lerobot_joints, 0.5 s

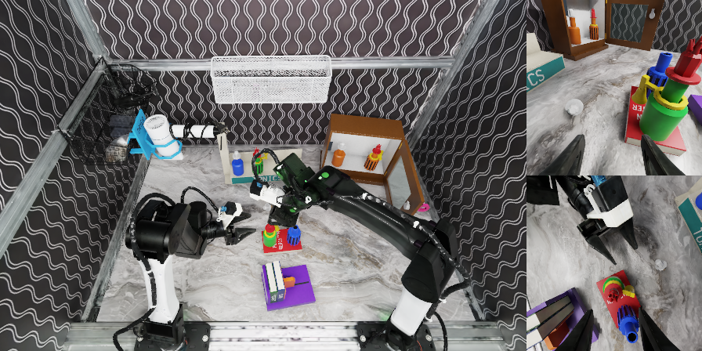R joints 45 103 95 -56 -12 -23, 285 25 194, 16 45 -88, 94 -33 0, 43. L joints -9 116 32 61 63 17, 330 105 60, 28 -94 -19, -95 -29 7, 57. Camera -122 51 888, 62 1 -78, 0 -100 -1
{"right_j1.pos": 44.5, "right_j2.pos": 102.6, "right_j3.pos": 95.1, "right_j4.pos": -56.4, "right_j5.pos": -11.9, "right_j6.pos": -23.1, "right_grip.pos": 46, "left_j1.pos": -8.9, "left_j2.pos": 116.3, "left_j3.pos": 31.6, "left_j4.pos": 61.2, "left_j5.pos": 63.5, "left_j6.pos": 17.2, "left_grip.pos": 61}

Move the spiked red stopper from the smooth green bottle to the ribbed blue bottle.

{"right_j1.pos": 46.5, "right_j2.pos": 110.0, "right_j3.pos": 105.7, "right_j4.pos": -69.0, "right_j5.pos": -6.8, "right_j6.pos": -20.6, "right_grip.pos": 40, "left_j1.pos": -8.7, "left_j2.pos": 114.0, "left_j3.pos": 28.2, "left_j4.pos": 63.8, "left_j5.pos": 73.1, "left_j6.pos": 20.7, "left_grip.pos": 69}
